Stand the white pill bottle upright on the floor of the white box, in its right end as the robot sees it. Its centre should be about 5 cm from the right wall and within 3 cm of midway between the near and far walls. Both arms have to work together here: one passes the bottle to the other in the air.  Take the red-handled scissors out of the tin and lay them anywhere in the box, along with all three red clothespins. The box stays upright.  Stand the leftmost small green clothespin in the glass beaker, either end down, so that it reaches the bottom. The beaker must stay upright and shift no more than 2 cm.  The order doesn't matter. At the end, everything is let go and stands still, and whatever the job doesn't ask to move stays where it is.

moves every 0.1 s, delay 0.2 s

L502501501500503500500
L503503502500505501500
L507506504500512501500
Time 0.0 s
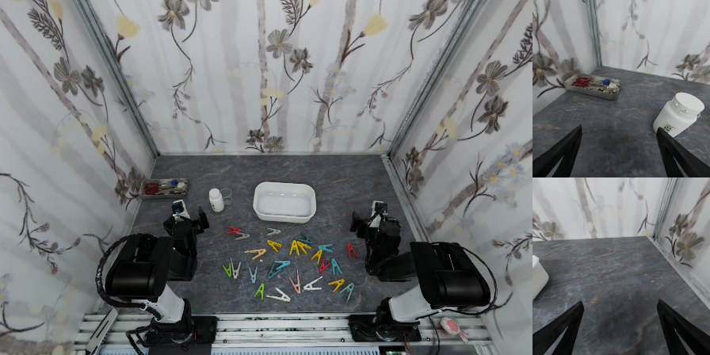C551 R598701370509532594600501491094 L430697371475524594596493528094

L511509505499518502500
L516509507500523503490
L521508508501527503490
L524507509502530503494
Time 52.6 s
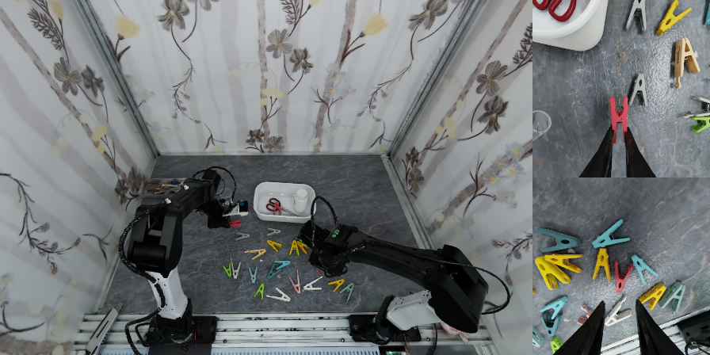C551 R552708322508598516588501452039 L468709361533594501512497401015

R502500498 L501484502504500499490
R502500498 L501485502504500499490
R502500498 L501488502503500499490
R503500499 L501492502
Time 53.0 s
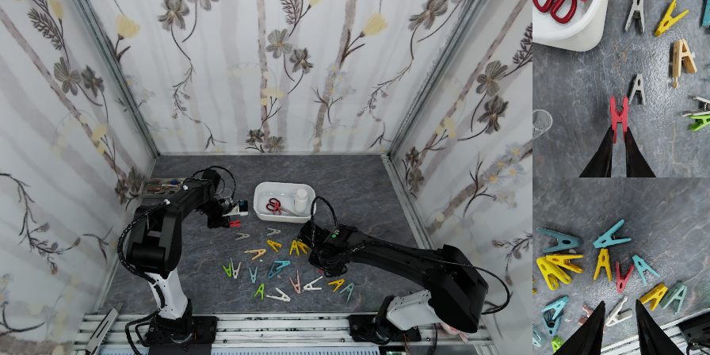C551 R552708322507598516588501452039 L468708361533594502512498401015

R503500499 L501497501
R502500499
hold
hold
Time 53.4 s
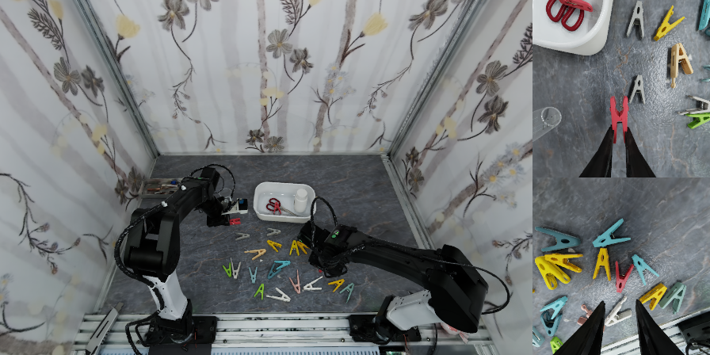C551 R552709322508598516588501453039 L468705361533594504512500401015

hold
hold
R500506500500501500509
R500514500500501500509
R500523500500501501491
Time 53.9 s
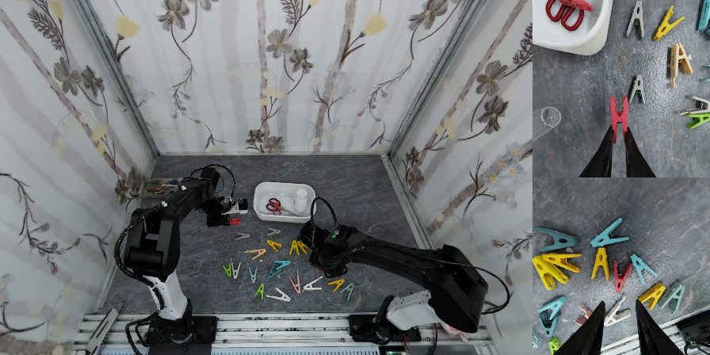C551 R552709321508599515588500452041 L468705361533594504512500401015

R498528501501500501487
R495523504502500503492
R492516506503500504500
R491511507503500504500
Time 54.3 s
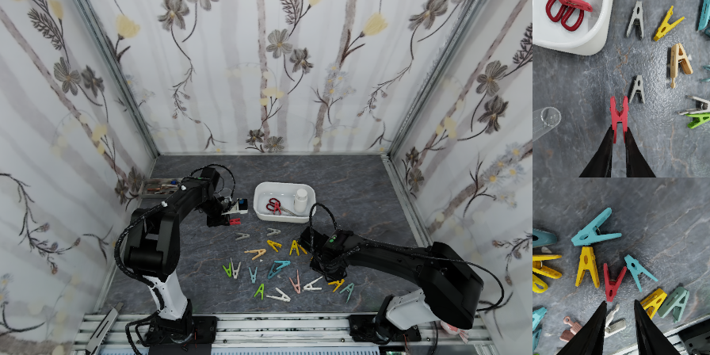C551 R555717320511599513588496452035 L469705361533594504512500401015

R493512505502500503500
R495513503 L500493500
R498512500 L501486501500498499490
R497506502 L507473505501497499490
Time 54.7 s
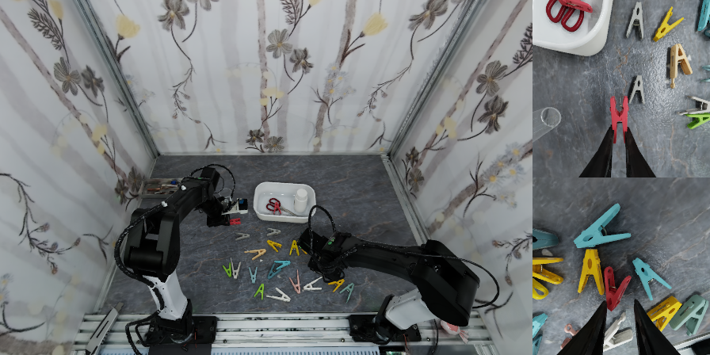C551 R553719321509598515588500452034 L469705361534594504512500401015

R495502503 L514464508501495498490
R496502503 L516464508501495498490
R496502503 L525476510499494498490
R496502503 L531490512497494498490
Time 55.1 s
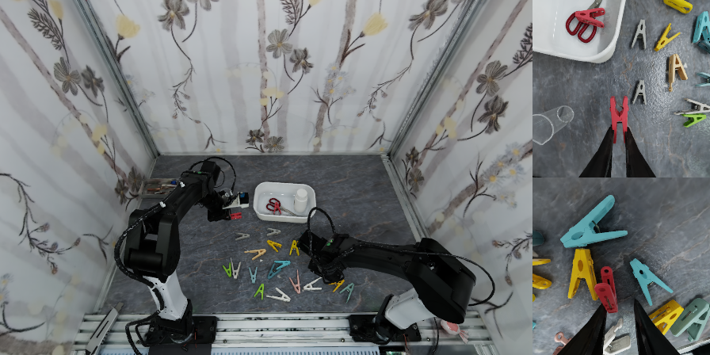C551 R554720321510599514588498452034 L471697364535594507514502401015

R495502503 L535499516497493498490
R495502503501500502465 L536511519496492498490
R495502503501500502465 L535517521496491499490
R497502502501500502487 L536517525497491499490
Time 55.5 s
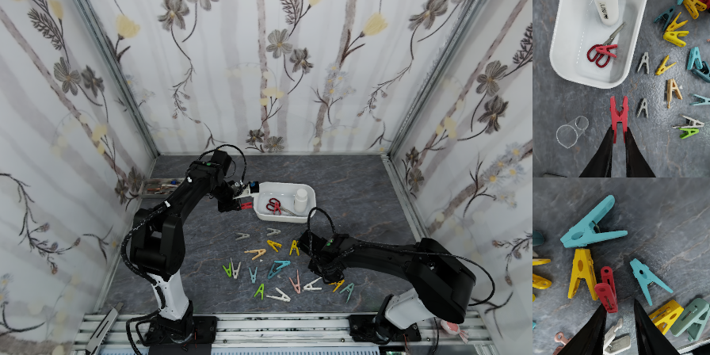C551 R553721321510599514588498452024 L481690369537592510517504402015

R498502501500500501489 L538515529499492498490
R498502500500500501489 L537514530500491498490
R499502500500500501489 L536515529501491499490
L537516529501491499490
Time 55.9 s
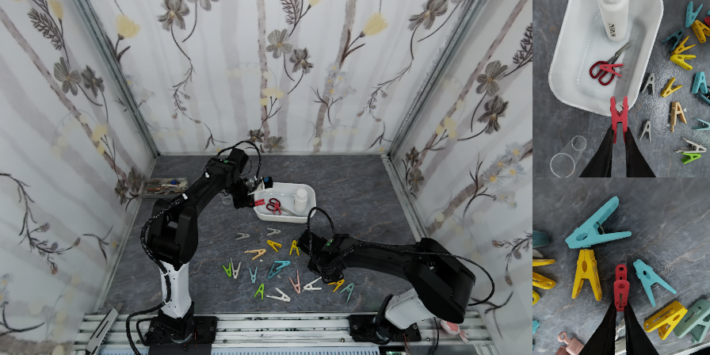C551 R553721321509598515588499452011 L493694375539592509523500403015

L537516530501491499490
L536517531501491500490
R499500500 L535518531501491500490
R499499500 L535518530501491500490
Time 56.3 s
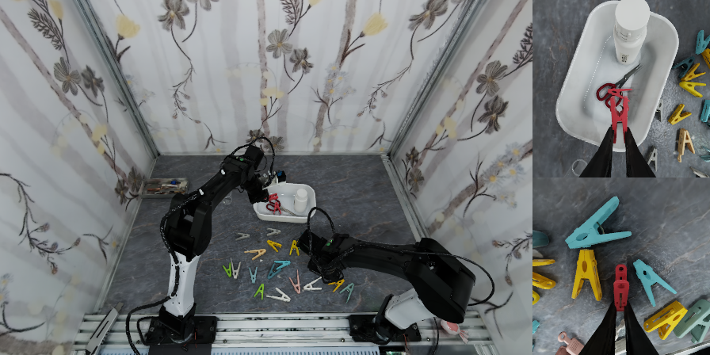C551 R553721321509598515588499452011 L506696382541590511528499404015

R499498500 L534519528500491500490
R499494500 L529530524500491501490
R499490500 L523541520499491501490
R498488500 L515544515499491502490
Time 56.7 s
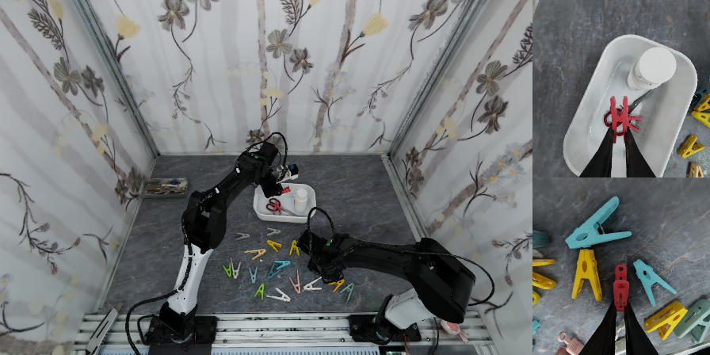C551 R553721321509598515588499452011 L518698391544589516533500406015

R498481500 L509544514500493501490
R498475501 L505538514502495501490
R497472502 L502535511503496501490
R497476502 L500533509502497502490
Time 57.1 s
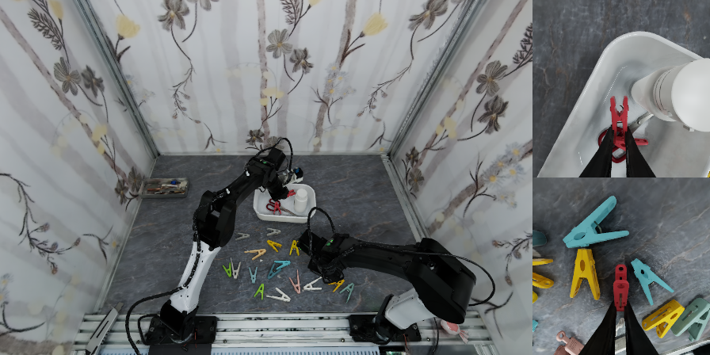C551 R553720321509599514588499452011 L523707393543589515538497408015

R499478500 L499529506501497502525
R500479499 L500522507502498502525
R499477500 L499520506501498502520
R499477501 L499518505501498502500
